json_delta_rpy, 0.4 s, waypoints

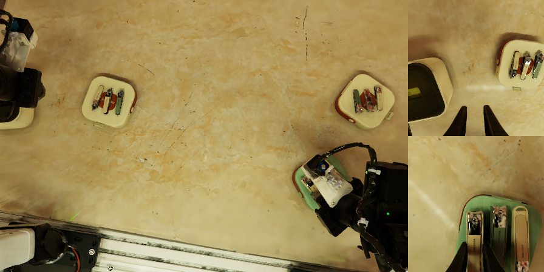R 195 -240 52, 25 28 -93, 74 -67 0, 17. L 299 360 139, 18 0 -98, 0 -100 0, 19. Camera 150 0 767, 18 3 -98, 16 -99 0

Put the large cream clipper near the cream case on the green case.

{"right": {"position": {"x": 1.3, "y": 4.3, "z": -6.0}, "rotation": {"roll": 1.3, "pitch": -1.1, "yaw": 0.9}, "grip": 0.00}, "left": {"position": {"x": -0.7, "y": 0.3, "z": -0.4}, "rotation": {"roll": 0.1, "pitch": -0.1, "yaw": -0.1}, "grip": 0.22}}
